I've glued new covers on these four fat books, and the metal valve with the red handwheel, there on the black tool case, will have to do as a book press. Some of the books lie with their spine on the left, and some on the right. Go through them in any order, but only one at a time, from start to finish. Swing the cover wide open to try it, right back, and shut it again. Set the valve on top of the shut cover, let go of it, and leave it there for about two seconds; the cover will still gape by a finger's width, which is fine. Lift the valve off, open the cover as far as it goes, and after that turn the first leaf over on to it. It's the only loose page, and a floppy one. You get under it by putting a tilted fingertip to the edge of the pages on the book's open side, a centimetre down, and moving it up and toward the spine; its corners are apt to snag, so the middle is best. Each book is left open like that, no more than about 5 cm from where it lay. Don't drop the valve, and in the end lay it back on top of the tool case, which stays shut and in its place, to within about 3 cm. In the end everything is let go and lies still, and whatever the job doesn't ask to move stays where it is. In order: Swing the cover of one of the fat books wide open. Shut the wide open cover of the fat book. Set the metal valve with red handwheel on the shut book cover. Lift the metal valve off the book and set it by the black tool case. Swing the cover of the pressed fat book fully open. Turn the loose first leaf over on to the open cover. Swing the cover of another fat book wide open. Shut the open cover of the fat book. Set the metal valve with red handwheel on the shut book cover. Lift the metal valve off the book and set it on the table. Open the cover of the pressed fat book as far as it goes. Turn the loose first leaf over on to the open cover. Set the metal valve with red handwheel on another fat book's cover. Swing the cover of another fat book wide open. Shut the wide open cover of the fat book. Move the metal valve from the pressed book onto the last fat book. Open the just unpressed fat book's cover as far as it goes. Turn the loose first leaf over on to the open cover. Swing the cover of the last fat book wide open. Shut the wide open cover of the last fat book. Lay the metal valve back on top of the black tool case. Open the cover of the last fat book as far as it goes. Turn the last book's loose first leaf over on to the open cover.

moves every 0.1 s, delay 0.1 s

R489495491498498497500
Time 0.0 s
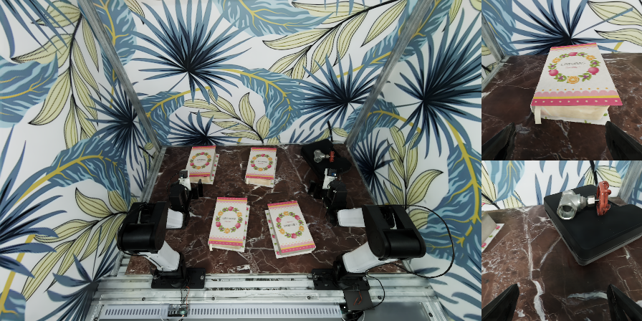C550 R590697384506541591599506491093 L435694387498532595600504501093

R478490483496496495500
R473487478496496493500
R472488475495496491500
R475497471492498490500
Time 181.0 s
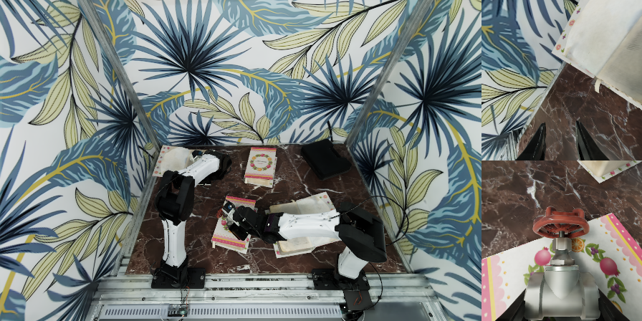C550 R487697335447572544559494581058 L432681379415549521552568552031

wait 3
R501491501
R502483501
R508483500
R512482499
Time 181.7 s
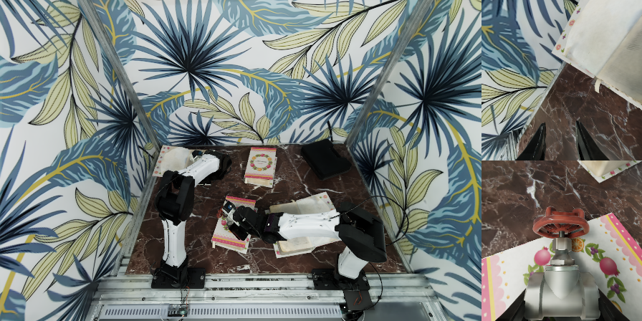C550 R488697335448573544559493581058 L432681379415549521552568552031

R513481499
R512488498
R512497497
R510503496
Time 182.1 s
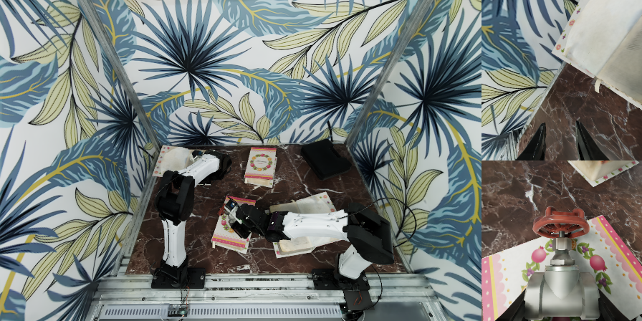C550 R490694336447572545560493580058 L432681379415549521552568552031

R507503497
R502500498
R500499499
hold
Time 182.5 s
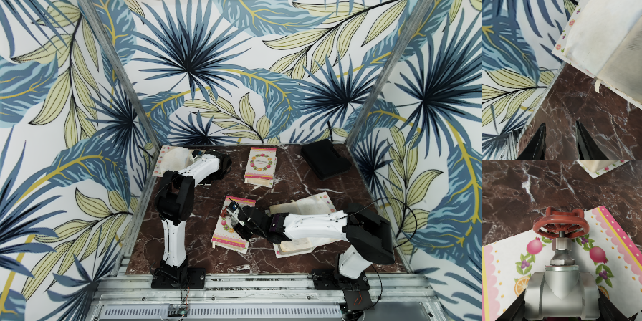C550 R492697335448573545559493580058 L432681379415549521552568552031

R501499498
R502499498
R502499498
R502499498
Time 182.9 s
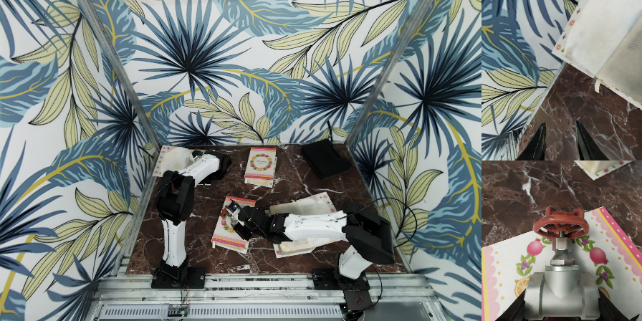C550 R492697335447572546560493580058 L432681379415549521552568552031

R502499498
R502499498
R502499498
R502499498
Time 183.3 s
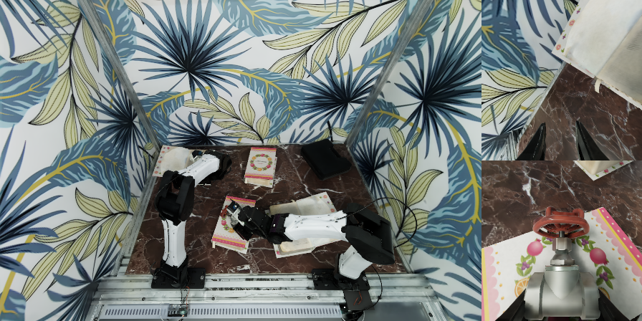C550 R492697335447572546560493580058 L432681379415549521552568552031

R502499498
R502499498
hold
hold
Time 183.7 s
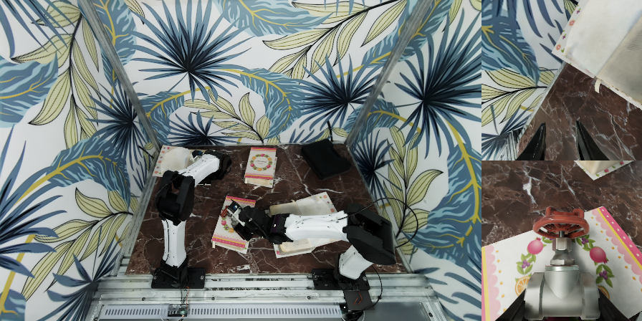C550 R492697335447572545559493580058 L432681379415549521552568552031

hold
hold
hold
R499499501500500500536
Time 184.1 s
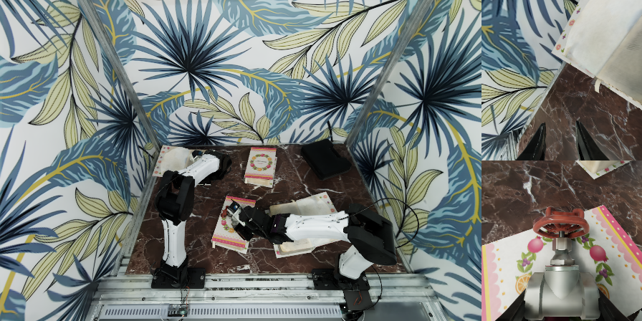C550 R492697335447572545559493580058 L432681379415549521552568552031

R499499501500500500536
R499500500499500500530
R502507499498500497500
R504512498498500496500
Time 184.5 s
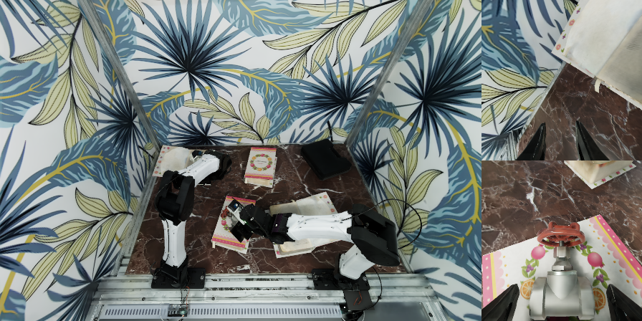C550 R491694335444569546559494580092 L432681379415549520552568552031

R504513498498500495500
R504513498498500495500
R504512498498500496500
R503510498498500497500
R502505499
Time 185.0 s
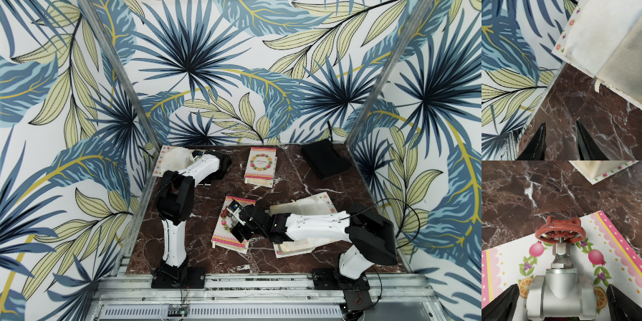C550 R492696335446571546559494580092 L432681379415549520552568552031

R501503499
R501502499
hold
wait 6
R500501500500500500460
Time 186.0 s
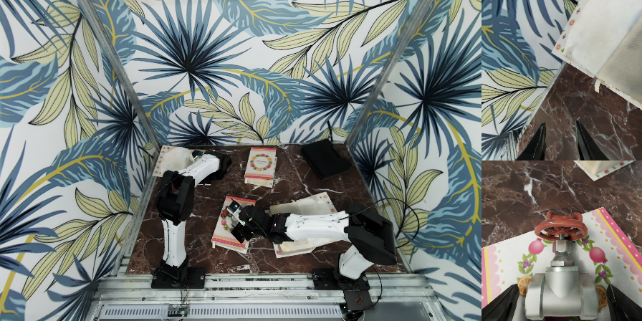C550 R492696335447572545559494580092 L432681379415549520552568552031

R500501500500500500460
R500501500500500500460
R500501500500500500460
R500501500500500500460
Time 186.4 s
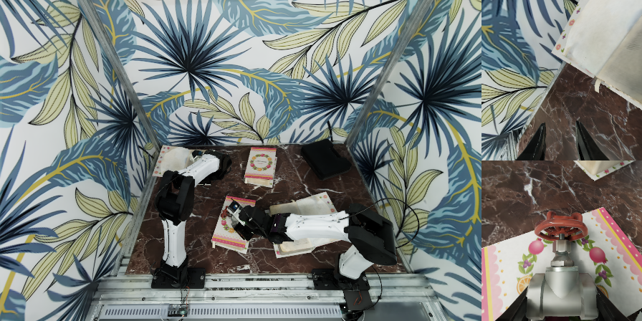C550 R492696335447572545559494580058 L432681379415549520552568552031

R500501500500500500460
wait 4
R501489500
R501477500
R508465503500502499490
R516453507500503500490
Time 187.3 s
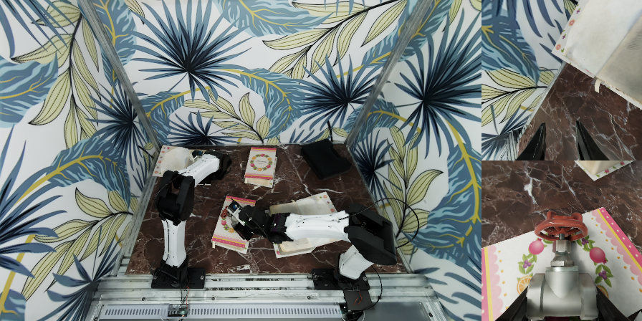C550 R492696335447573544559493581058 L432681379415549520552568551031

R514454508501504502490
R518451516503506505490
R518448521505508507490
R522442526506509509490
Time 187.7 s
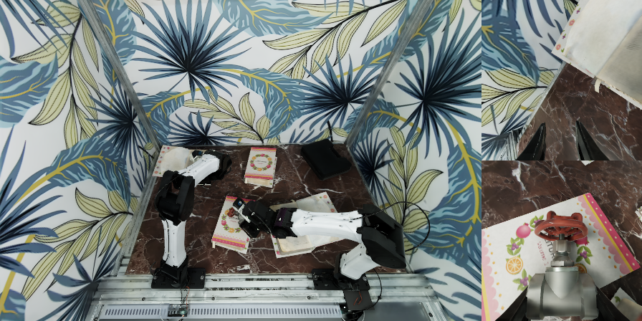C550 R501693336456579543561492579058 L432681379415549520552568551031

R515444524507508510490
R514442525507508510490
R514442527508508510490
R518438530508509510490
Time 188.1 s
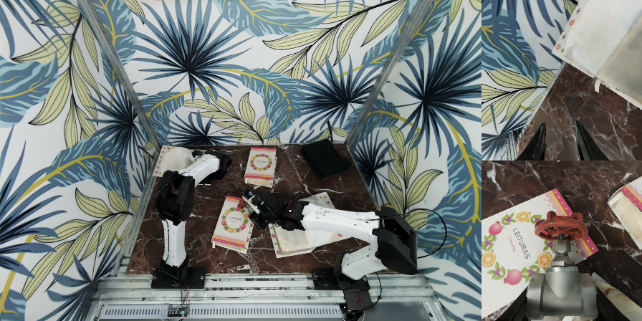C550 R510688342461580546568492573058 L432681379415549520552568551031

R513441527509507510490
R513439527509507510490
R514440527509506509490
R519438530509507509490
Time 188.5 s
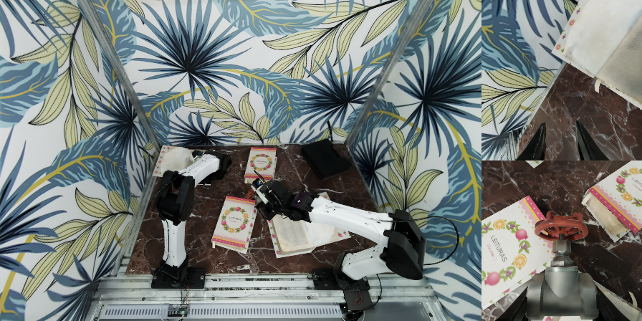C550 R518682348466580549575492565058 L432681379415549520552568551031

R515441526510506509490
R515440527511506509490 L511502493500505499500
R515439527511506508490 L521504485500510498500
R518437530511507508490 L530506478500514497500
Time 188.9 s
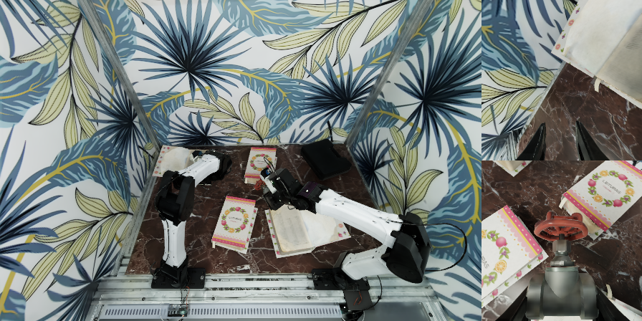C550 R526676355470580552581492558058 L433681378416549522553569550031

R515440527512506508490 L526503483501511496500
R516441527511506507490 L526502485502510496500
R517442527511506506490 L527504483502511496500
R520439531511507506490 L530505478501512497500
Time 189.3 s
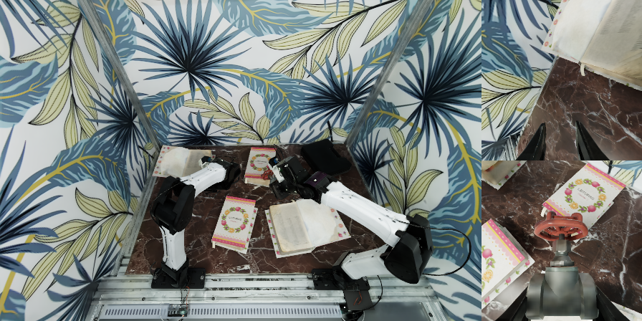C550 R533668362474579555586492551058 L442682372420551533561568541031

R515446528511506506490 L527503482501510497500
R515450528510505505490 L526502483502509496500
R517451527509505504490 L526503481502509496500
R520447531510506504490 L529503477502510496500
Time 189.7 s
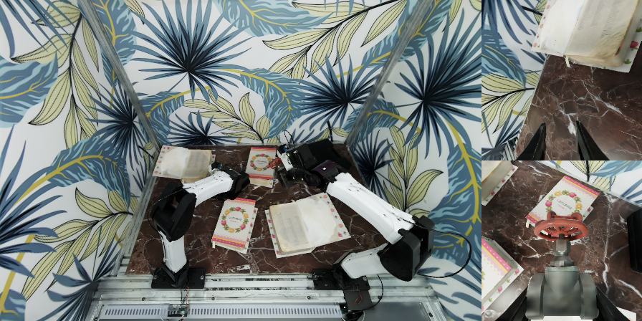C550 R540661370479578559590492543058 L452683366426552543567567532031

R516448528511506504490 L526501481502508496500
R517447527511506504490 L524501481502507497500
R518447527511506503490 L524501479502507497500
R522445530511507503490 L526501475501509498500
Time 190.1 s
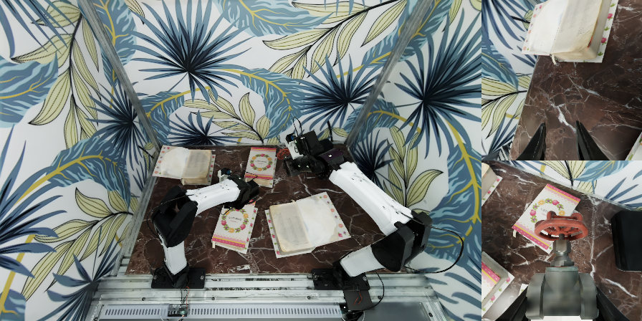C550 R547654378484578560593492535058 L462683361434554552572565524031

R519449526511506503490 L521500478501508498500
R520449525511506503490 L520500478501507499500
R520449524511506503490 L521499477501507499500
R524446528511507503490 L526500475501508499500
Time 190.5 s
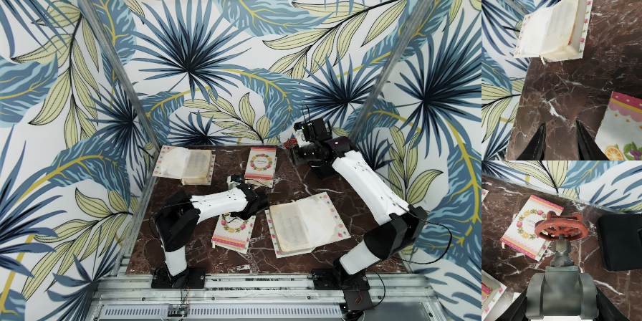C550 R554648386489578562596492527058 L472683355441554560575564516031

R520450524512506502490 L522500479501507499500
R512457514511503502490 L523501480501507500500
R503466505510500501490 L526502479501507500500
R499469502510499501490 L532503475501509501500
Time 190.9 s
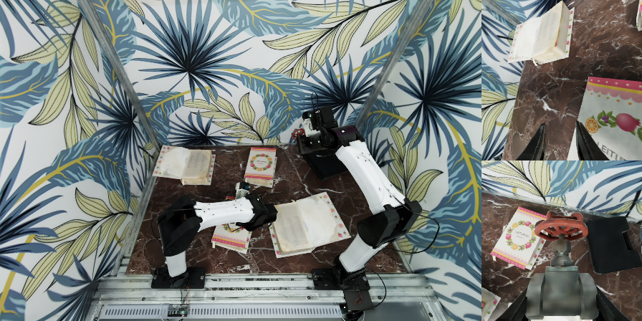C550 R561642392493577563598493519058 L480682348449555566578562509031

R498467504511498502490 L535506472500511502500
R497466505512499502490 L533507472500511503500
R497466505512499502490 L531508472501511503500
R498468505511499502490 L529512471501511504500
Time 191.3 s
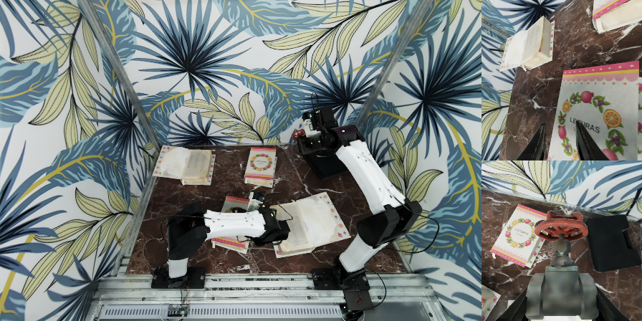C550 R561642391493577563598492520058 L493682339459554574578562497031

R498473504510499502490 L527516471502512505500
R499480503508499501490 L523517474502511506500
R499486500505500501490 L516513482502508505500
R500491499503500501490 L510514488502506504500
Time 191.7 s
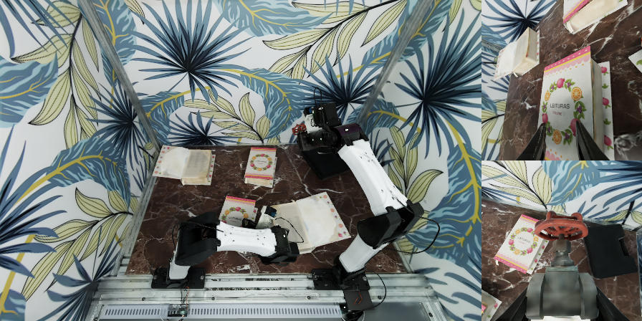C550 R561637393492573568598492520058 L502687330468553579574566486031

R500494499 L505516491502505503500
R501497500 L503519491503505503500
R501499500 L501521491503506504500
L501519493503505504500
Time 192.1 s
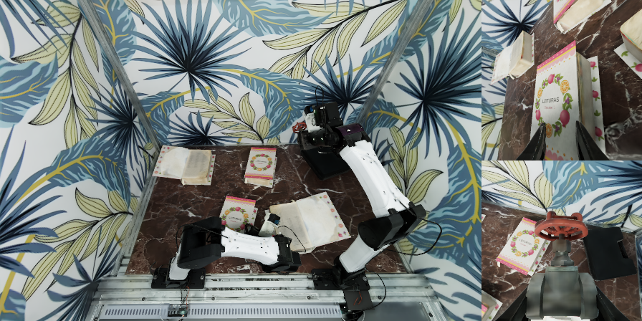C550 R560635393491571570598492520058 L504690326471552580572567482031

L501516496503504504500
L501513497503504503500
L500513497503504504500
L500513496503505504500
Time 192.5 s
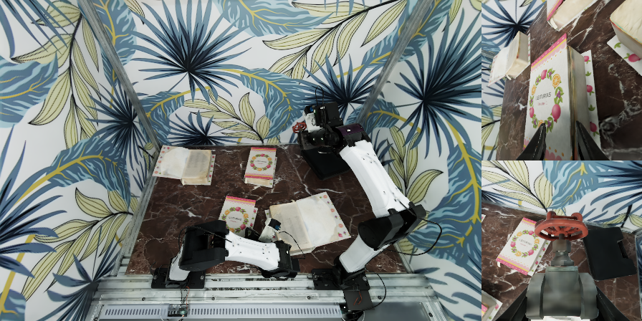C550 R560635393491571570598492520058 L504693324473552581571568480031

L501512497503505504500
L500510499503504504500
L500508501503503504500
L499506502503502504500
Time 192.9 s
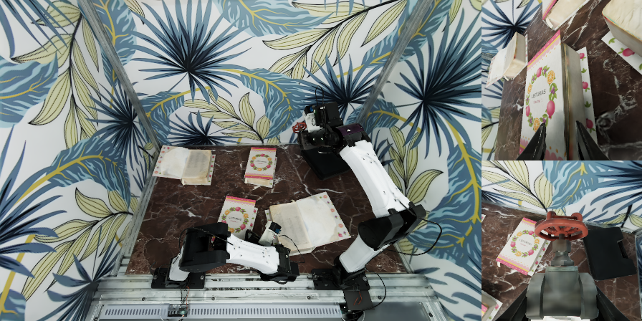C550 R560635393491571570598492520058 L505695323474552582570568478031

L499506502503502504500
L499505502503502504500
L499505502503502504500
L499504501503502503500
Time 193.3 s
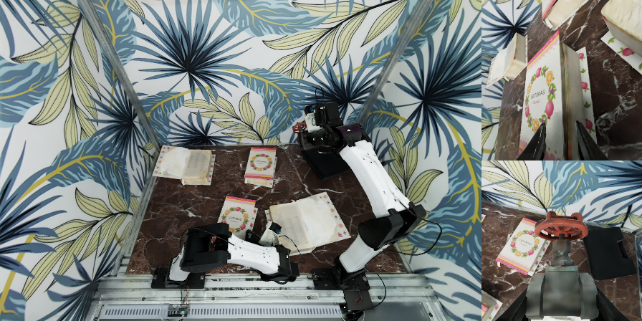C550 R560635393491571570598492520058 L505696323474551582569569479031

L499502501502502502500
hold
hold
hold
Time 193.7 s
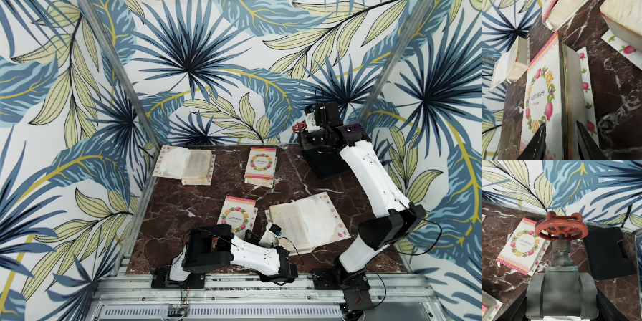C550 R560635393491571570598492520058 L504697323474549584567571479031

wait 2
L496500504500498501500
L492500509499496502500
L490500512499495503500
L488499514499494504500
L487499514499494504500
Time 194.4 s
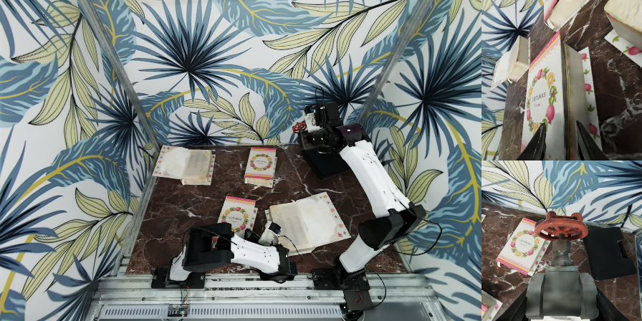C550 R560635393491571570598492520058 L503697325473548583567572480031

L486498513499494505500
L486492512498495505500
L486486510498495505500
L482476509492493500500
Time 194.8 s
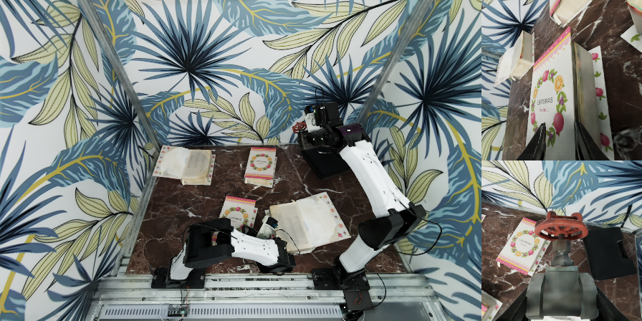C550 R560635393491571570598492520058 L501697329467548581566573483031

L476467508487489495500
L473461507482486489500
L473463504478486488500
L474470501476488488500
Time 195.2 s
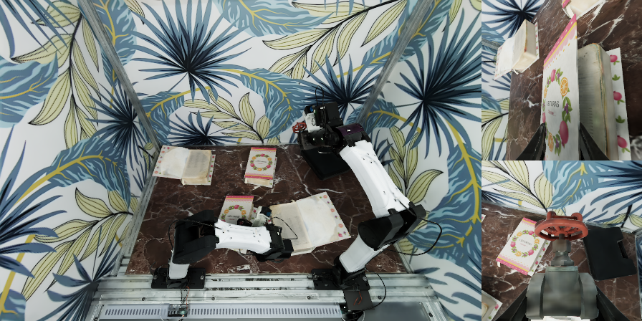C550 R560635393491571570598492520058 L495689332464557573572567484031

L474477499475489488500
L473480499475491487500
L473480498474492486500
L474482498475494485500
